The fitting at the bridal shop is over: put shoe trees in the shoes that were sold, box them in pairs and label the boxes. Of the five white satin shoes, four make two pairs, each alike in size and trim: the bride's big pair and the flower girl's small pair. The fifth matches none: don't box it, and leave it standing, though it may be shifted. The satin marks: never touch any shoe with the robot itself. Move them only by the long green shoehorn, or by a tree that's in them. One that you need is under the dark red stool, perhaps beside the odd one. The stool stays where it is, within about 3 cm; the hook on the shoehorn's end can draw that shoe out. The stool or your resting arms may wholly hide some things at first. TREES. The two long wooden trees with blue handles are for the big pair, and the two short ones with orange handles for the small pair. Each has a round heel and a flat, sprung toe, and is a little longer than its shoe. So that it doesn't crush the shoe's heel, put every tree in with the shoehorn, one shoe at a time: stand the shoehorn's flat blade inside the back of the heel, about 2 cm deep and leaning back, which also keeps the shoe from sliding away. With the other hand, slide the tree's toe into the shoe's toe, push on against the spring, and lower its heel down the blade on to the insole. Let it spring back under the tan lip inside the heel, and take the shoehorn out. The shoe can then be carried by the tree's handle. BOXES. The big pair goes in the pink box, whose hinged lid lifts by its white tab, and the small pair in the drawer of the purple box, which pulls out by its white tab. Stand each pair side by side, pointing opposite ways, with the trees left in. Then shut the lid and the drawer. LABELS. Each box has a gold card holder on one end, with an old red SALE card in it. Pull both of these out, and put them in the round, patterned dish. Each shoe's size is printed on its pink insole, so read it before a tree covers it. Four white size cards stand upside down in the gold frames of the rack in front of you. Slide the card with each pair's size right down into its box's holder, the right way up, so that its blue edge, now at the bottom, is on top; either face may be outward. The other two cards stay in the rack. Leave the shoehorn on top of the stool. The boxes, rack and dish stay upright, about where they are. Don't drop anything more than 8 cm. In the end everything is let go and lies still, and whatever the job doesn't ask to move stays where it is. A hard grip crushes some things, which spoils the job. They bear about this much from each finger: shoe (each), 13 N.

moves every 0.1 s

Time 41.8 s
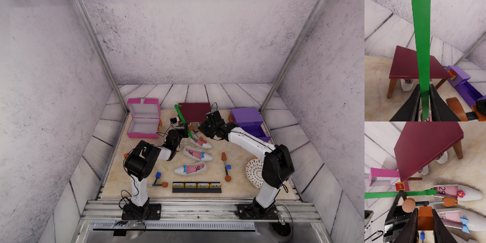C549 R524684388460573556571563469024 L502687402541505591582454466013

R493486517508508505490 L503491495507500497490
R492490517509505505490 L503492495506500498490
R491492517509504504490 L503494495506500498490
R491495516509503504490 L503494495505500498490
R491496515508503503490 L503494495505501498490
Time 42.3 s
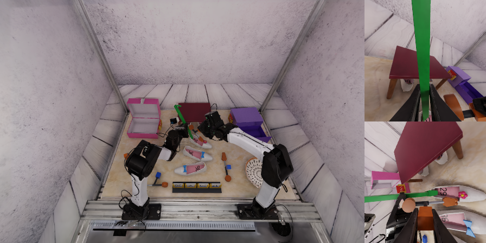C549 R524684389461571558569565467024 L502687403540504591582454466013

R492497514507503503490 L503493494505501498490
R492497513507503503490 L503493494505501498490
R493495513507503503490 L503493494505501498490
R494493513507502502490 L503492495505501498490
R494490513508502503490 L503492496505501498490
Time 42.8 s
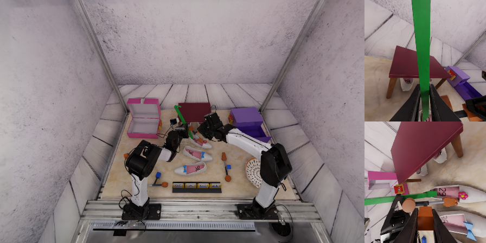C549 R523688389461572557569564466024 L502687402541503591581453465013

R494488513508502503490 L502492497504500499490
R494488513508502503490 L501493499503500499490
R494488513508502503490 L500496499
R494489512507502502490 L499497500
R495491509506502502490
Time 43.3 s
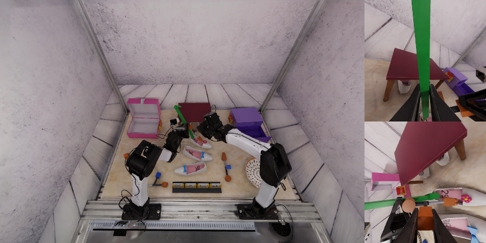C549 R522687391461569561568566468024 L503685401541499591580453463013

R496492506504501502490
R497493504503501502490
R497494502
R498496501
R499498499
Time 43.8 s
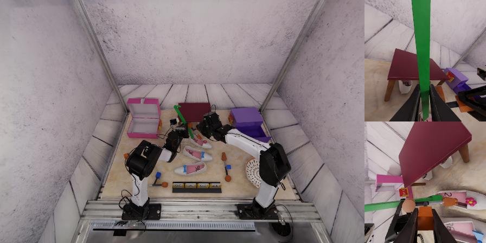C549 R521685393461567564567568470024 L502685401540499592581453464013

hold
hold
R499502500500498501490 L497500501500499500490
R498504500501497502490 L494500502
R498512502502497502490 L493499502
R499521503502497502490 L494499502
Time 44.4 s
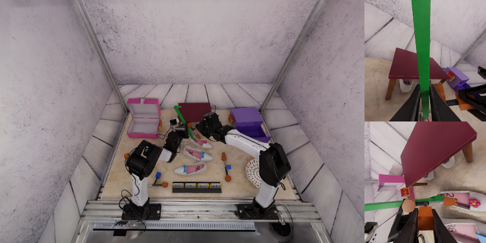C549 R521685393459565564566570471024 L502686401540500592581454465013

R505533498500498500490 L496497502
R510541494497498498490 L498495502
R509536494496498497490 L500494501
R507524496497498498490 L500493501
R511514498496499492490 L500493501
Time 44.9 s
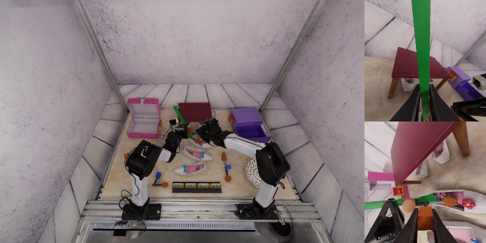C549 R521695391459566563566569471024 L501687402539502592582454466013

R517517494493499485490 L501493500
R520521492490499479490 L501493500
R522522491488500475490 L500493501
R522524491487501473490 L500494501
R522526488486501472490 L500494501
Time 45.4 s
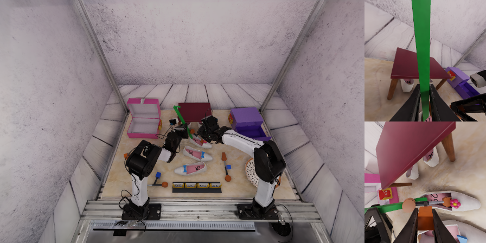C549 R525698391473577558577553465024 L501687402540501592582454465013

R512523491488499476490 L500495501
R505520495490498479490 L501496500
R505518495492498484490 L502496499
R510521490492498487490 L503496499
R513519487493498490490 L504497499
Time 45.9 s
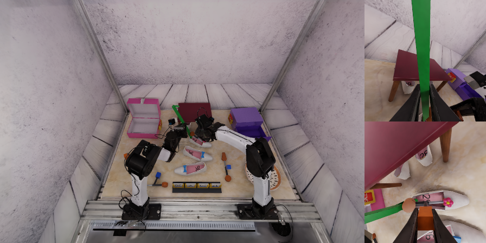C549 R525702392485584552585538462024 L499686402539499592582454465013

R514513489495499492490 L502499499
R515514490495499492490 L501500500
R516515489494499492490
R517517488494500492490
R517516489494500493490
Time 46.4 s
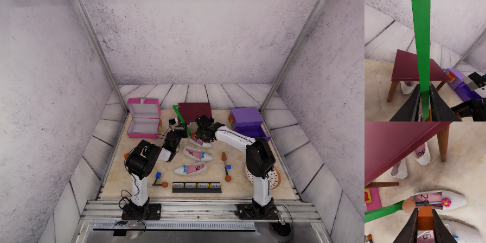C549 R526703391487585551586535463024 L500685402540499592581454464013

R518517488494500493490
R520519487493500492490
R520520486493500492490
R519519486493500492490
R518519486493500492490
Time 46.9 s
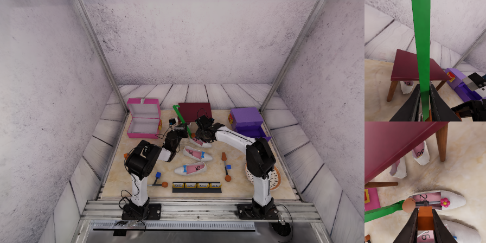C549 R527703390488585551586534463024 L501686402540499592581454464013

R517518487493500493490
R518517487493500493490
R518517487493500493490
R515516487493500494490
R511512489494500496490
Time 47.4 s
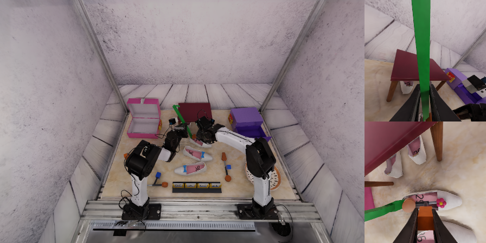C549 R529706389491586550588531463024 L501685402540499592581454464013

R508508491495501497490
R506507492495501498490
R504505493496500499490
R503504495497500499490
R501503496
